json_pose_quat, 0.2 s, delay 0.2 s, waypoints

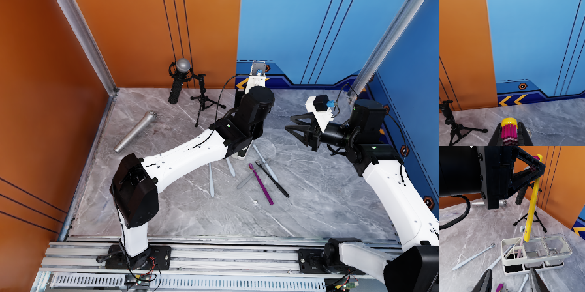R 328 -158 299, 50 82 -27, 86 -51 0, 34. L 436 -48 354, 99 -12 -11, -12 -99 0, 12. Camera -98 44 849, 53 1 -85, 2 -100 0
{"right": {"position": [0.328, -0.158, 0.299], "rotation": [0.296, -0.694, -0.393, -0.525], "gripper": 0.034}, "left": {"position": [0.436, -0.048, 0.354], "rotation": [0.038, 0.742, -0.044, 0.667], "gripper": 0.012}}

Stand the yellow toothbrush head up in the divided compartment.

{"right": {"position": [0.327, -0.158, 0.299], "rotation": [0.296, -0.695, -0.395, -0.522]}, "left": {"position": [0.431, -0.049, 0.294], "rotation": [0.042, 0.738, -0.046, 0.672], "gripper": 0.000}}
